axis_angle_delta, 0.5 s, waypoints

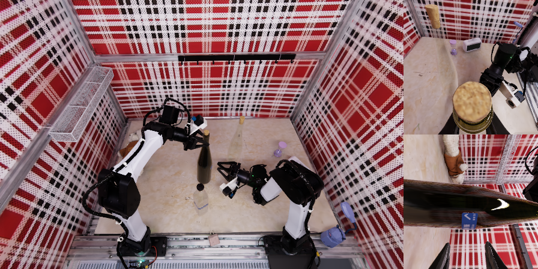R 309 -34 133, 46 89 -2, 2 1 100, 43. L 344 36 290, 1 -91 -41, -99 -6 9, 30. Camera -120 49 898, 64 0 -77, 0 -100 -1

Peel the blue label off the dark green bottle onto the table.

right rotation: -0.37 -0.93 -0.03 0.3; gripper: 4.3
left position: 0.8 0.1 -0.1; rotation: 0.36 -0.91 0.18 4.0; gripper: 0.0
